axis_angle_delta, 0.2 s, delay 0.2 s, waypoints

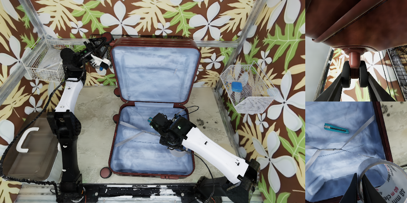R 197 -151 201, 30 -8 -95, -28 -96 -1, 9. L 592 177 482, 52 -79 32, 52 0 -85, 46. Camera -110 -55 899, 62 0 -79, 0 -100 1

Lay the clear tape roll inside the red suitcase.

right position: -0.3 4.0 -1.5; rotation: 0.18 -0.98 -0.05 2.3; gripper: 0.2
left position: -0.1 0.0 0.1; rotation: -0.58 -0.66 -0.48 0.1; gripper: 3.9
